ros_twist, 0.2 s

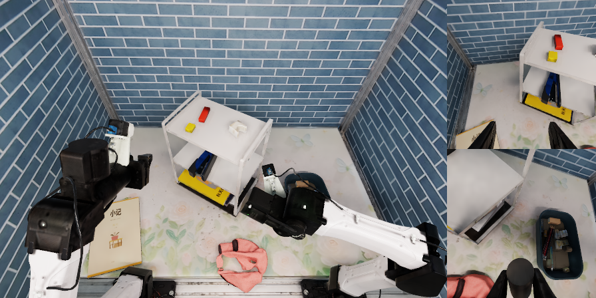R 210 -99 260, 70 -9 -70, 12 -96 25, 26. L 235 267 424, 87 -14 -48, -16 -99 0, 55. Camera -125 63 893, 64 -2 -77, -1 -100 1

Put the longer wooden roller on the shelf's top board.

right_twist: {linear: {x: -0.115, y: 0.219, z: 0.199}, angular: {x: 0.52, y: -0.94, z: 0.51}}
right_gripper: {position: 0.015}
left_twist: {linear: {x: 0.000, y: 0.000, z: 0.000}, angular: {x: 0.00, y: 0.00, z: 0.00}}
left_gripper: {position: 0.057}
